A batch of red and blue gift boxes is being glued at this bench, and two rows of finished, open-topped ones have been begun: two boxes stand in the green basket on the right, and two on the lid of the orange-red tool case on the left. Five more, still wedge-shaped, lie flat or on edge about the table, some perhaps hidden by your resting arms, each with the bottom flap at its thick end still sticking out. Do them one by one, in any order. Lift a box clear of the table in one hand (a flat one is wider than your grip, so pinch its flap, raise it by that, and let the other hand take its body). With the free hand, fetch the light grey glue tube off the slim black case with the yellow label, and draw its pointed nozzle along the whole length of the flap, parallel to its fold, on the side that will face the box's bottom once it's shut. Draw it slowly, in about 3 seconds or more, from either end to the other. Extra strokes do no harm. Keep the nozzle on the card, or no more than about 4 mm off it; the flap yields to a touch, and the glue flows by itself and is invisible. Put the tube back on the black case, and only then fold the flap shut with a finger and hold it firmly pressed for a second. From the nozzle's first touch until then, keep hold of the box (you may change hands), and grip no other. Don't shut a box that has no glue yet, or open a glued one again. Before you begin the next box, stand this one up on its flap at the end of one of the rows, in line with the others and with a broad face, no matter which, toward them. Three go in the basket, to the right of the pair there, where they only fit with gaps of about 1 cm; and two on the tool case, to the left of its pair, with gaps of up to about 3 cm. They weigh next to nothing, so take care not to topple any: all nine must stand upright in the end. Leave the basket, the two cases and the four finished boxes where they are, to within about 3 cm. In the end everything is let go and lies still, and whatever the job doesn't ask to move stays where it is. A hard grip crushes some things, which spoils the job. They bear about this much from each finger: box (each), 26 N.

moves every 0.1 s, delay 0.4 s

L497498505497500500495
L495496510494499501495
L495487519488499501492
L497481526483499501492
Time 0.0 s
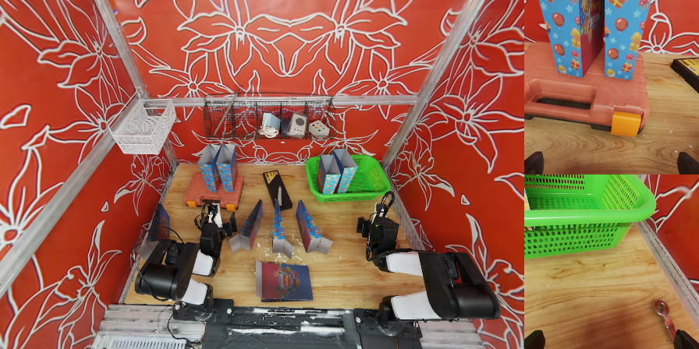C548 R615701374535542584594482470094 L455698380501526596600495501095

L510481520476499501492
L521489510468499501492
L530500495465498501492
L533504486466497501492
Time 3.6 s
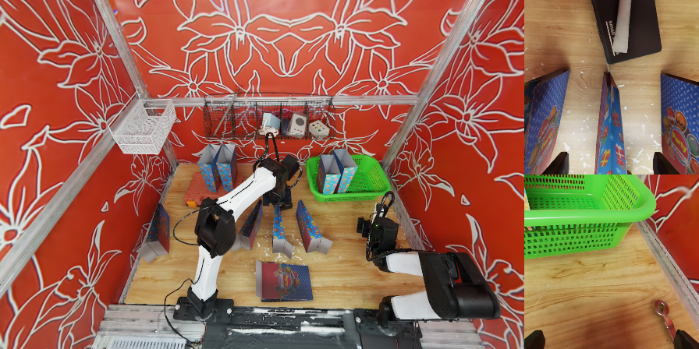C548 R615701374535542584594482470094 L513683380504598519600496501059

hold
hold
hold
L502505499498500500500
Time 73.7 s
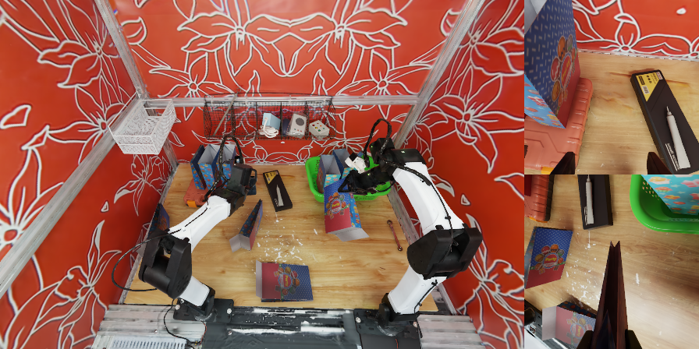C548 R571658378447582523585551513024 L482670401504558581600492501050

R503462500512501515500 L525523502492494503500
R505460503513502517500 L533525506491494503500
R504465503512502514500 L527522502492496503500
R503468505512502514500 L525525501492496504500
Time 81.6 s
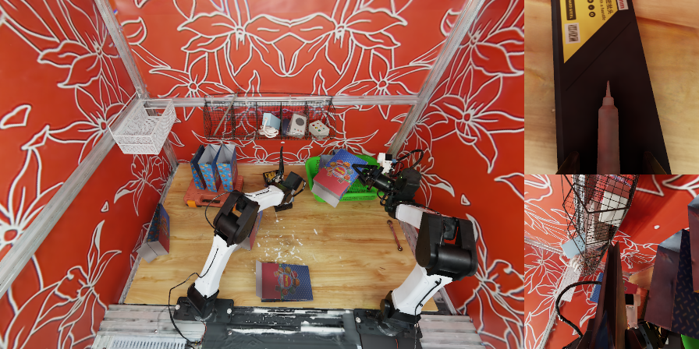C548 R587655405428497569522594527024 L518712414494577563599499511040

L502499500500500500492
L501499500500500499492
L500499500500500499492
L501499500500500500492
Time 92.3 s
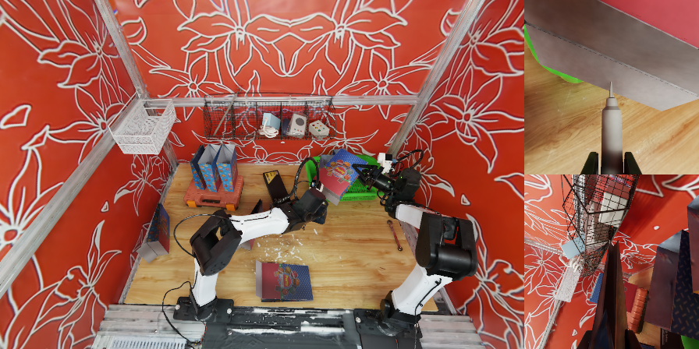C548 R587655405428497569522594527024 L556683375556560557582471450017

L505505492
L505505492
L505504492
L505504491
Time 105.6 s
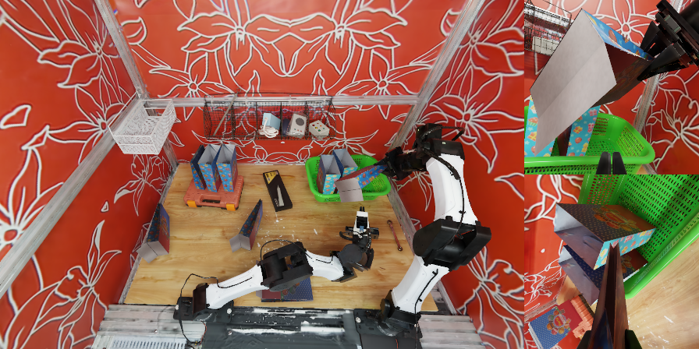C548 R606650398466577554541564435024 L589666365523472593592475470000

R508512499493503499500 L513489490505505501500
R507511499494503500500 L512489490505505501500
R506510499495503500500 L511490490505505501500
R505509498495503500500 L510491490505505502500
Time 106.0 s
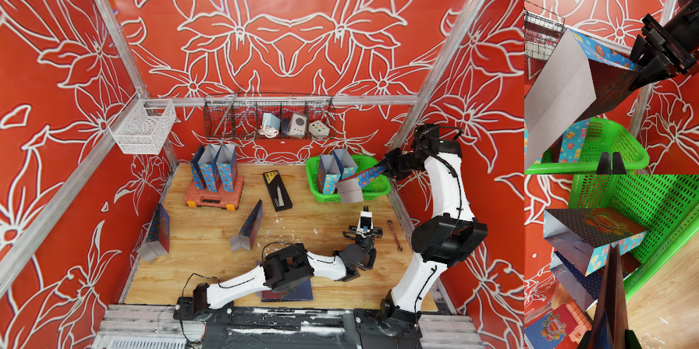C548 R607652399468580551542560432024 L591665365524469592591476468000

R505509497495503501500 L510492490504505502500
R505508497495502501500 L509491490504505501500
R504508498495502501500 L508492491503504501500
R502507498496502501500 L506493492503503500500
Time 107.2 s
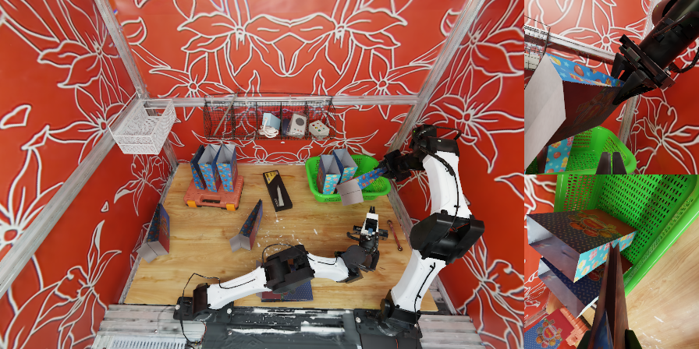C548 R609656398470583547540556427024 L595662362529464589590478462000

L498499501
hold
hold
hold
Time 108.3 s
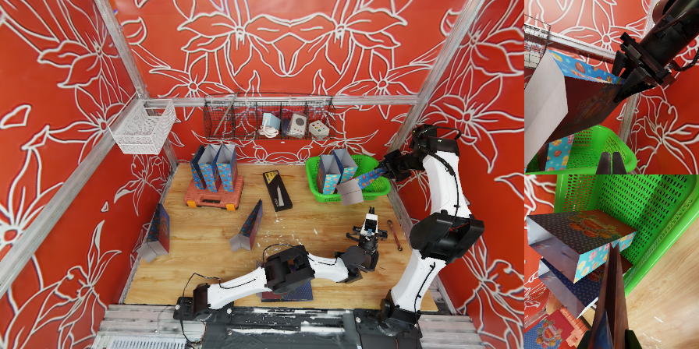C548 R609655399470583547540556427024 L595663362529464589590479462000

L475466505502501495500
L474468503502502495500
L474469504502501494500
L474468509502501494500
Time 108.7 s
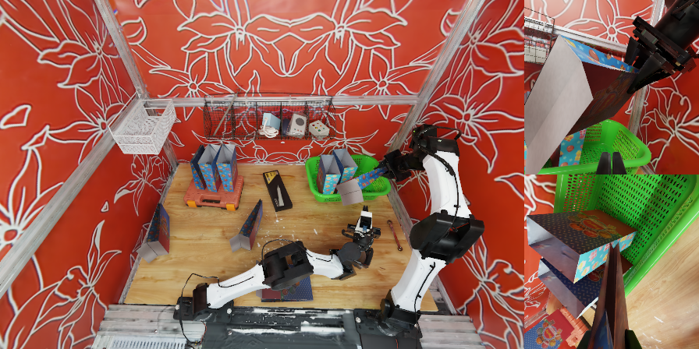C548 R609655399470583547540556427024 L591666366529467590592483464000

L474466513502501494500
L476464518501501493500
R499501498 L478461522501500493500
R499501498 L484465520500504495500
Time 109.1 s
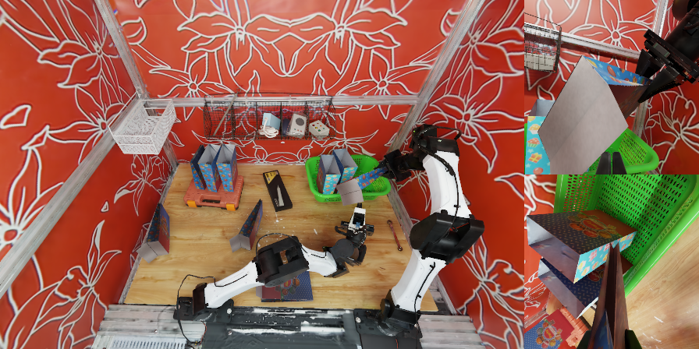C548 R609655399470583547540556427024 L585663367530468590592484463000

R499501498 L491474515499508499500
R499501498 L496481509497514503500
R499501498 L500484505495518505500
L501485502494521507500
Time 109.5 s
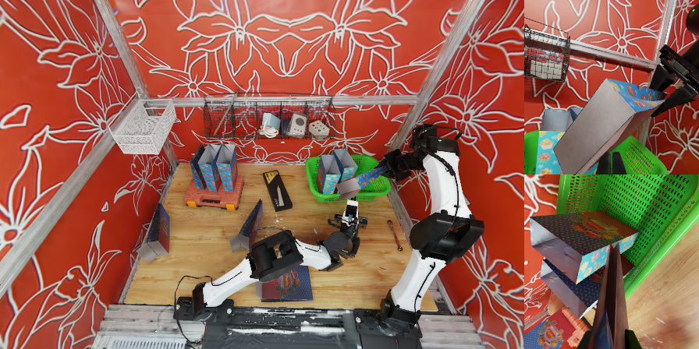C548 R609655399470583548540556428024 L580657372529466590591482463000

L502485502494522507500
L502488501493522507500
L503492501493522508500
L503494500492523508500
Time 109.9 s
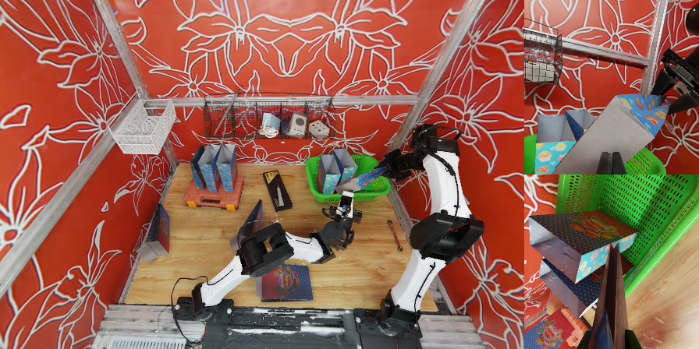C548 R609655399470583548540556428024 L578655375540471587588485454000

L503494499492523509500
L501493498492523509500
L501493497492523508500
L500493496493520507500
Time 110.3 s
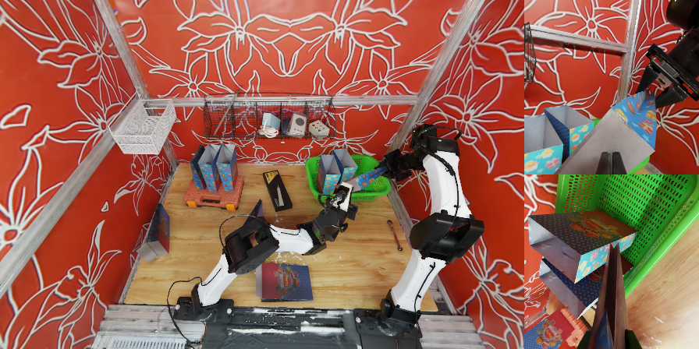C548 R609655399470583547540556428024 L579653377559480579578489439000

L500493496494517505500
L500491496496511503500
L500486497498507500500
R498498500 L499480498500503497500
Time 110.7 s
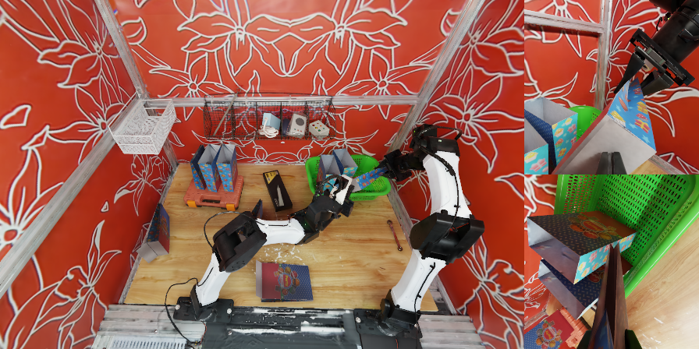C548 R609656399471583547540555427024 L580653378577494564563492423000

R498498500 L498477500500502496500
R499498500 L499476503501501495500
R499498500 L500476504501500495500
R498498500 L503476506501500495500
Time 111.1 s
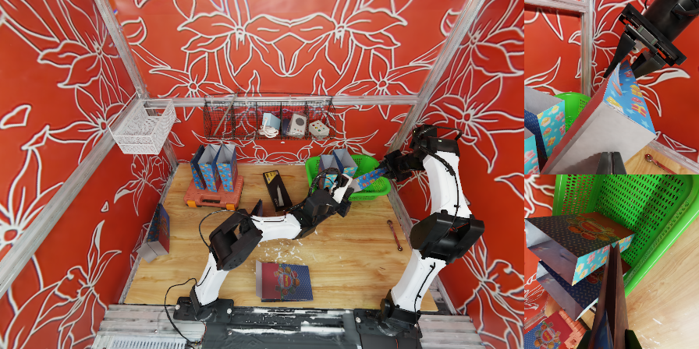C548 R610656399471583547540555427024 L581657377582501557557492418000

R497499500 L506478509501500495500
R496499500 L508479510501500494500
R495500498 L508482510502500494500
R493501496498498502500 L506481506502500494500
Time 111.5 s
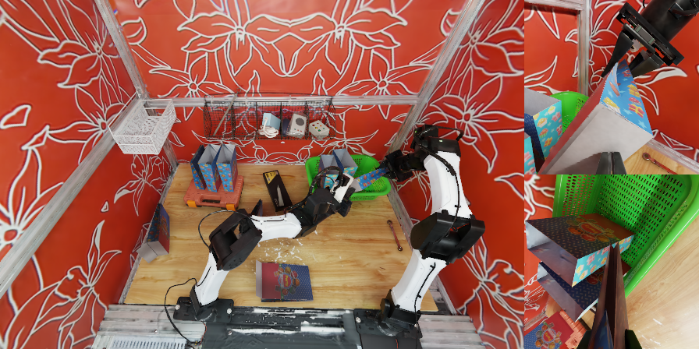C548 R610656399471583547540555427024 L581656377583502556556492418000

R491502493497498503500 L504481503502500494500
R489502493497497503500 L502480502502500494500
R488502492496497503500 L502480502502500494500
R489502493497497503500 L502480502502500494500
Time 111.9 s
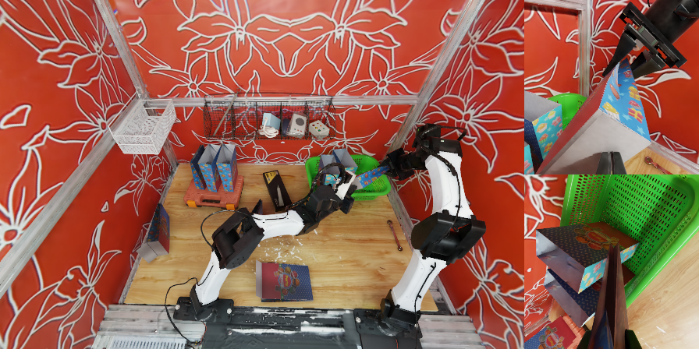C548 R613655401473582551540558429024 L583656380582503557557492418000

R489502493497497503500 L502480502502500494500
R489502493497497503500 L502480502502500494500
R489502493497497503500 L502480502502500494500
R489502493497497503500 L502480502502500494500
R489502493497497503500 L502480502502500494500
R489502493497497503500 L502480502502500493500
R489502493497497503500 L502480502502500493500
R489502493497497503500 L501480502502500493500
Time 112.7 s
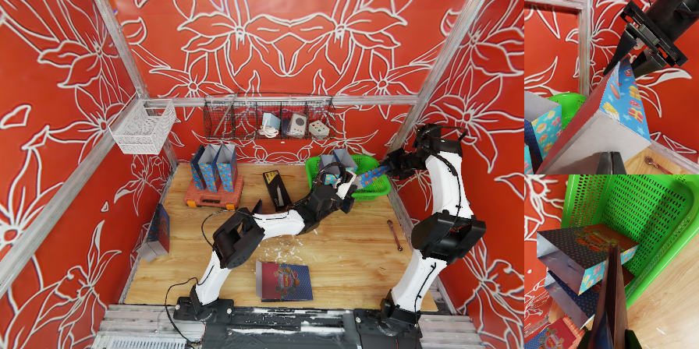C548 R613655401474582551540558429024 L584656380582503557557492418000

R489502493497497503500 L501480501502500493500
R489502493497497503500 L493480497502500493500
R489502493497497503500 L486480492502500494500
R489502493497497503500 L478480487502500494500
R491501494498498503500 L473480485502500494500
R497499498 L474479486502500494500
R506498502 L481481491502499495500
R512496506504503497500 L483481493502499495500
R514495508505503495500 L484478493502499494500
R514495508505503495500 L483476492502499493500
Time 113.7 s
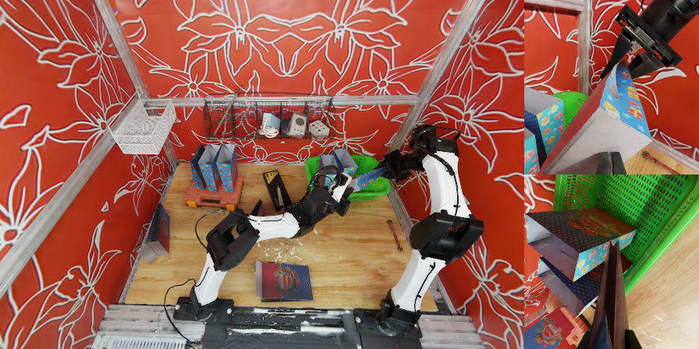C548 R608656398468583545540555427024 L579656376583503556556492418000

R511496508504502495500 L483473492502499493500
R510497506503502496500 L484473493503499493500
R508498504502502497500 L484475493502499493500
R505498503 L487476495502499493500
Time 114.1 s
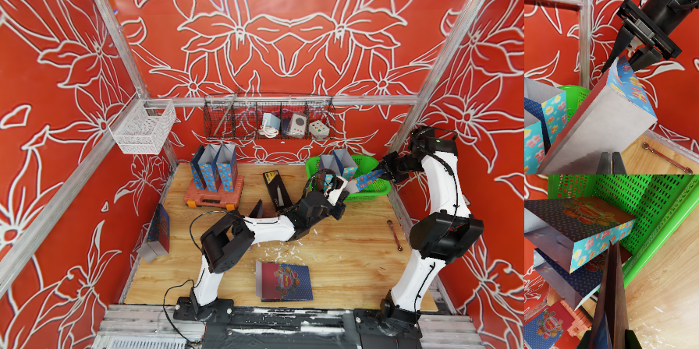C548 R606656397465583544539556427024 L575658374583504556556492418000

R503498502 L488478495502499494500
R500499500 L489478496502499494500
L489478496502499494500
L491477497502499494500
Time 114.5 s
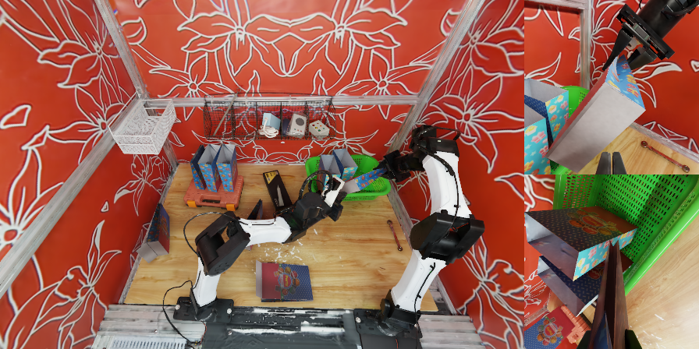C548 R609656399469583547540556427024 L572656372583503556556492418000

L492477497502499494500
L492477498502499494500
L492477498502499494500
L493479498502499494500
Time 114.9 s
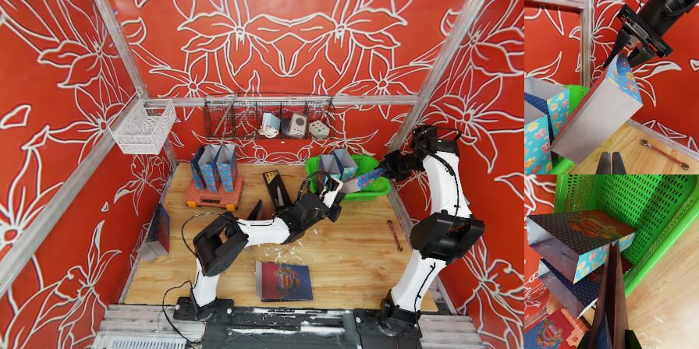C548 R609656399470583547540556428024 L572656372583504556556492418000

L495487499501499496500
L498497500
L500504501
L500505501
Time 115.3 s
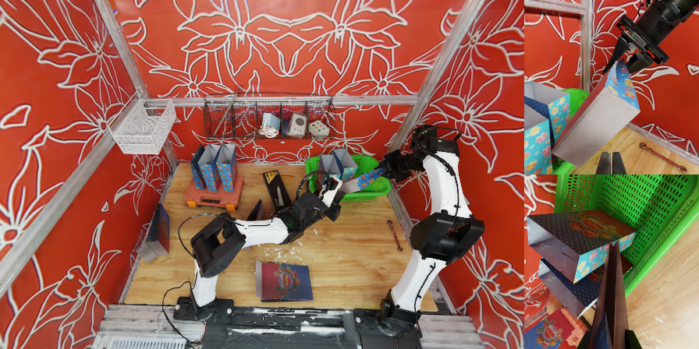C548 R609656399470583547540556428024 L570653371583500556556491417000

L500505501
L500505501
L501504501
L501503501
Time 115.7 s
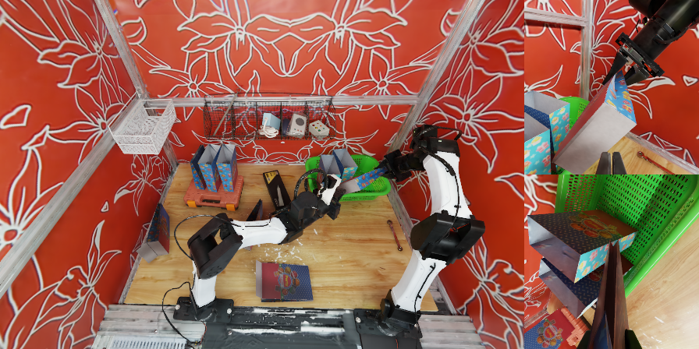C548 R609655399470583547540556428024 L570650371583497556555490417000

L501503501
L501503501
L501503501
R502499499502499498500 L496501501498499502540
R504498498503498496500 L491499502496499504540
R508496496508497491500 L479494503491497508540
R513494495512495486500 L467486503487495511520
R519491497516494481500 L458481504484493513512
R523487502519493479500 L455482505482493515500
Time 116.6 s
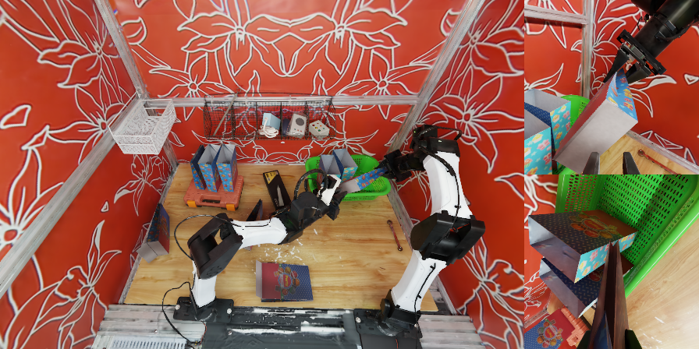C548 R609655398470582548540557428024 L569652371583500556556490418039

R526487507520492477500 L455492505480493517500
R526489510520492477500 L454505504478493520500
R526489513520491477500 L453515501476493521500
R526488514520491477500 L452518498476494522500
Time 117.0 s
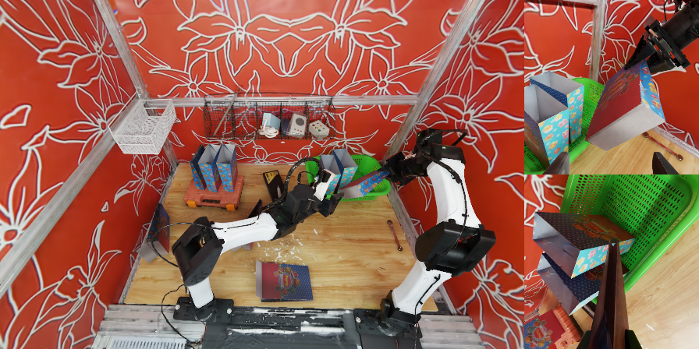C548 R611653394477579556551559437024 L559645372579516560562486423058

R525486517521491477500 L451520497476494521500
R523485518522490477500 L450519495476494520500
R521484521522490477500 L450522494476494519500
R520483522522490477500 L451525493476494519500
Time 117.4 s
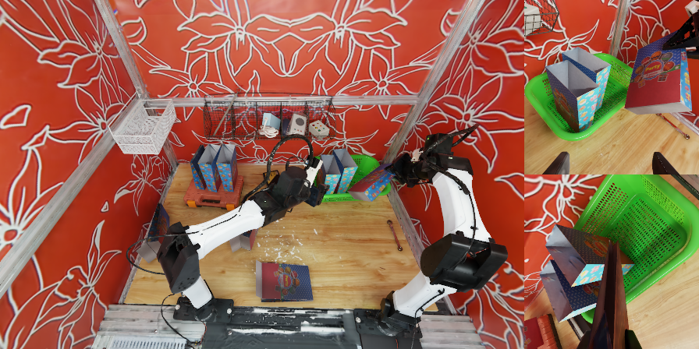C548 R616650395485573567564559451024 L547644375570537562570484431058

R514485519517492482500 L466524492482497515500
R510486519517492483500 L468530493481497515500
R508486520519491483500 L467533493480497515500
R507489517516492486500 L472525496484497512500
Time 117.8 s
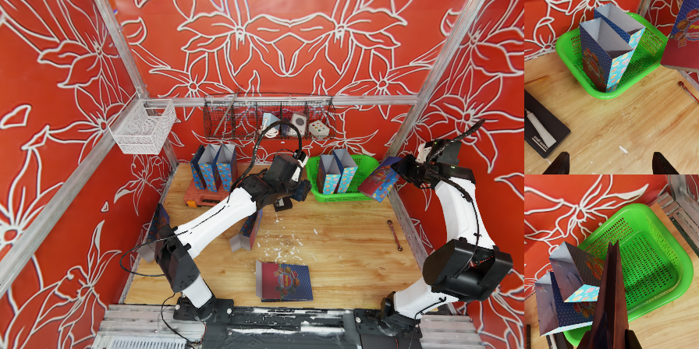C548 R623648398492561579580551469024 L531647377554563556580484442058

R506488519517492486500 L469525497484497512500
R504486521518491485500 L468527495484497513500
R502489519516492487500 L472523497486498511500
R500491520517492487500 L470528497485497512500
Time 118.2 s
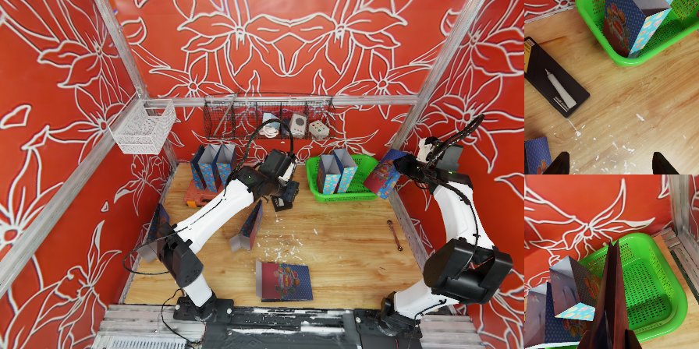C548 R626647402494551586588543481024 L521655377541578547585486449058

R498492522518492486500 L470530496484498513500
R498496522516492487500 L472527496485498512500
R495497524516492487500 L470530496485498512500
R492500526517492487500 L469532495485498512500
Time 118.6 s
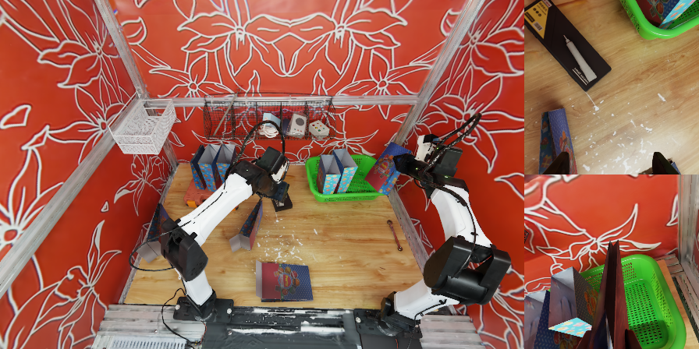C548 R626644406493539592593535493024 L512663377530588538589489455058

R489506526515492488500 L469532496485498512500
R481509529517491487500 L469536495484498512500
R478508529518491487500 L471537494484498512500
R480506525516492489500 L476530493487499510500
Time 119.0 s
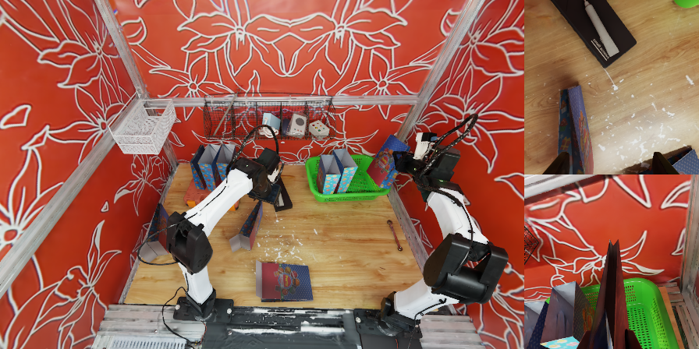C548 R626642410491527596597526502024 L504670377519594528591493460058

R483507521514494491500 L483521492490500508500
R486507518512496492500 L488513492493501506500
R487511516510496493500 L491510493494501505500
R487514515507497494500 L491510493494501504500
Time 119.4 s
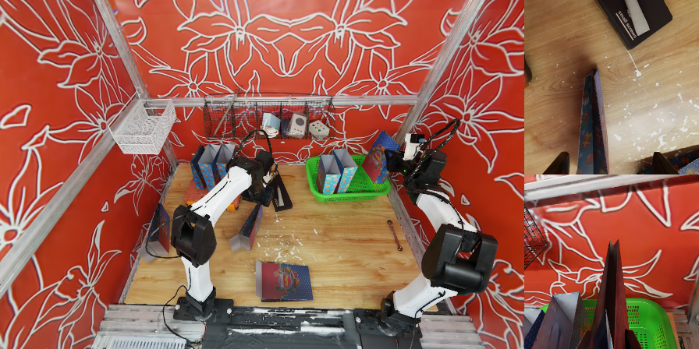C548 R620645417484514598598514514024 L495680378509598516594497465058

R492514511505498496500 L491510494494501504500
R494514509503499497500 L492509494495500504500
R496515509 L493509493495500504500
R495519510 L493509493495501504500
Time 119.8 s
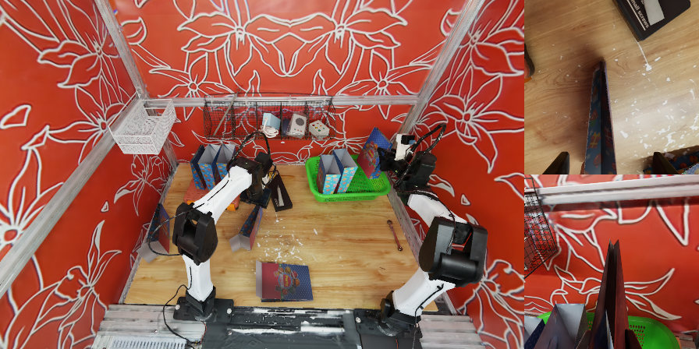C548 R616645421481505598598506519024 L494681378507599514594498465058

R495522510 L494508493495501504500
R495523509 L494507494496501503500
R497521508 L496505496497500502500
R498519507 L497502498
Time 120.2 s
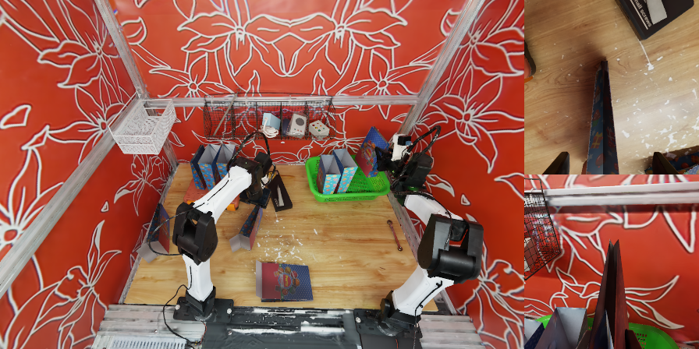C548 R615645422480502598598504520024 L494681378506599514594499465058

R499517507
R500517507
R500517507
R500517507
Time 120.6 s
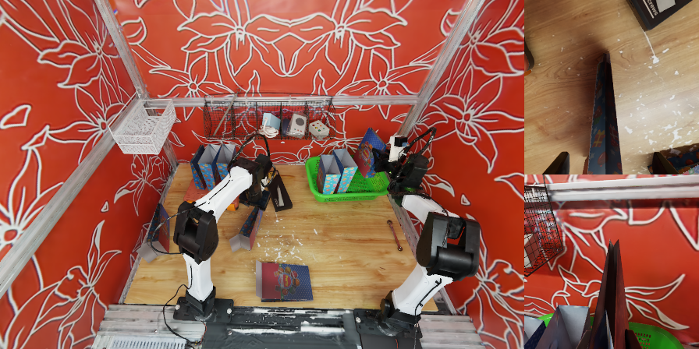C548 R613647423479502598598504521024 L493683376504599510593500464058

R500516506
R500515505
R501509503
hold
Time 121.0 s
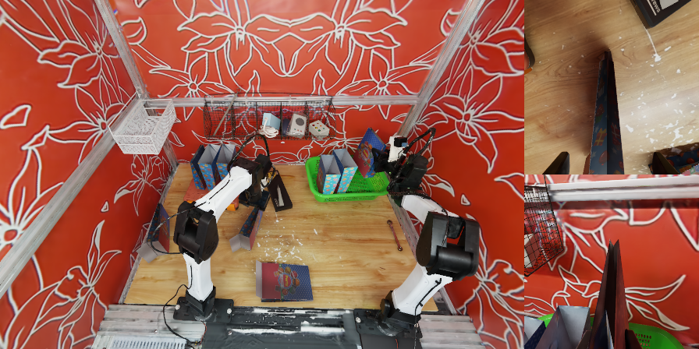C548 R613648423479502598598503521024 L492684376504599510593500465058

R501497500
R500497500
hold
hold
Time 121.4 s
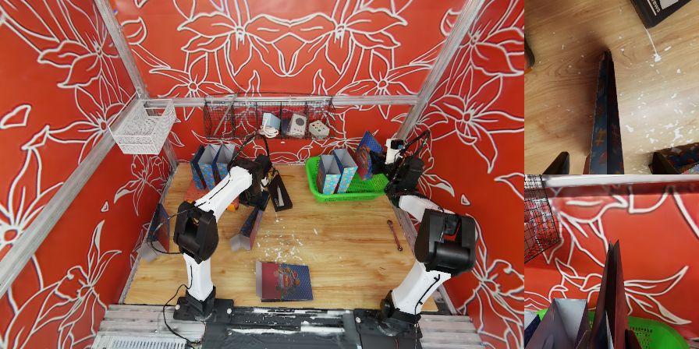C548 R613652424479504598598503521024 L492684376504599510593500465058

hold
R499505501
R498510501
R496521502
R495532503
R494537504
R495535505500500501500
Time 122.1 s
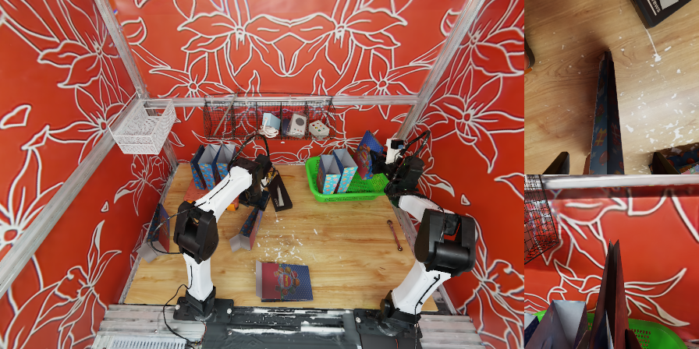C548 R613652425480503598598503520024 L492684376504599510594500465058

R495530504
R496527504
R496525503
R496522503
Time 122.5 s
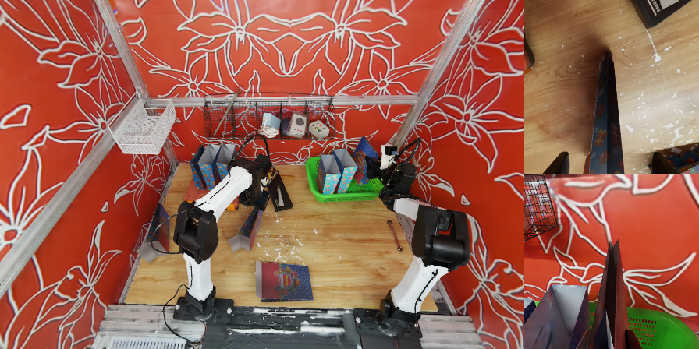C548 R611662425479505598598503521024 L492684376504599510594500465058

R497516502
R498512501
R500510500
R500508500
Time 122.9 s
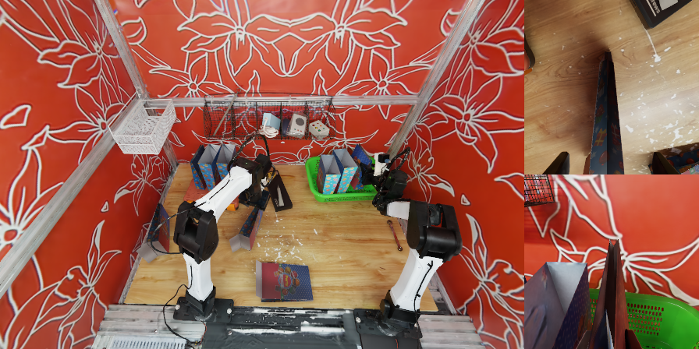C548 R609673427479505598598503521024 L492683376504599510594500465058

R500510500
R500510500
R500510499
R500512499
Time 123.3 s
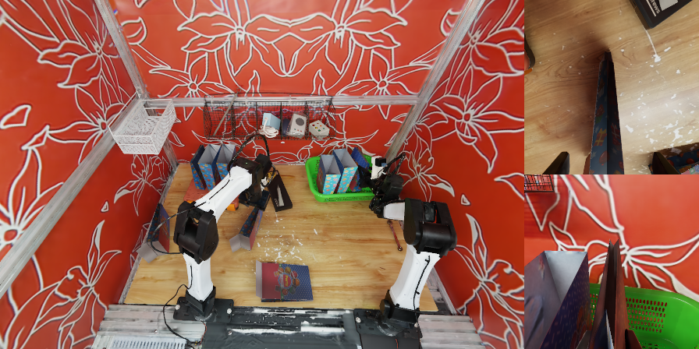C548 R609677427479504598598502521024 L492683376504599510594500465058

R500512499
R500511500
R500509500
R500507500
